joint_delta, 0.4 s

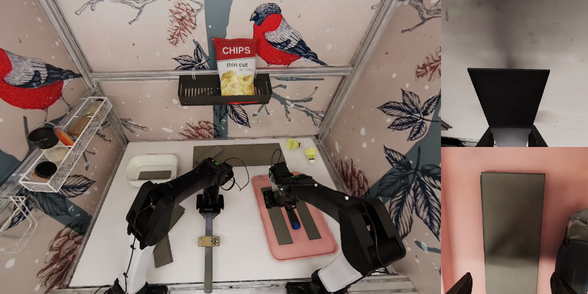R joints 17 94 56 -38 3 9, 318 -220 38, 24 3 -97, 11 -99 0, 67. L joints -41 123 100 -82 7 -41, 253 62 64, -26 9 -96, 1 -100 -10, 27. Camera -62 18 811, 68 -1 -73, -2 -100 -1

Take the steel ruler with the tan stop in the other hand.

R625417519385481346499 L500500500500500500486
